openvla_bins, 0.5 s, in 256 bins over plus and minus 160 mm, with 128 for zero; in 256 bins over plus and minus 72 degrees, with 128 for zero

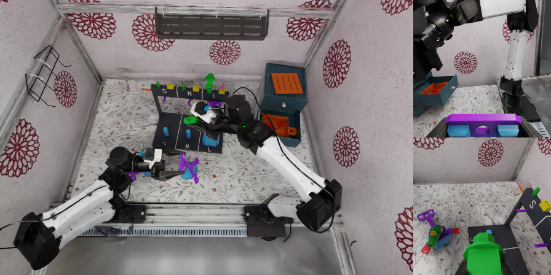R -39 -56 766, -86 -11 49, 29 -91 30, 27. L -87 85 724, 100 -2 -6, 0 93 -37, 63. Camera 972, 2 -48 -88

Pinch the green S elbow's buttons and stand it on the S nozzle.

77 43 141 131 130 155 0 128 128 128 128 128 128 61
